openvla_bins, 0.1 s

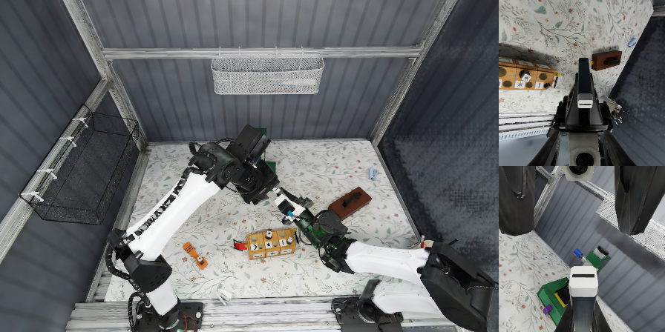R 98 81 750, -56 -69 46, 70 -69 -17, 17. L 60 68 672, 54 35 77, 70 -70 -18, 40. Camera 880, -1 -63 -77

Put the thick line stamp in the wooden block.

128 127 127 129 127 128 3 130 128 134 128 128 128 111
